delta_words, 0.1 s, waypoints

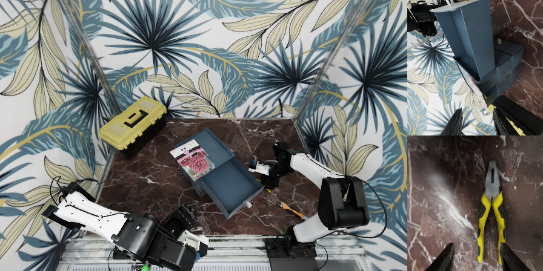R 289 823 381, -34 94 0, 36 13 92, 56. L -32 614 195, 46 49 74, -57 80 -17, 34. Camera 894, 1 78 63, 100 -1 0

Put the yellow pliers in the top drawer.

R left 16 down 2 away 36 tipaway 9 tipleft 2 open 1 L right 1 tipaway 0 close 1
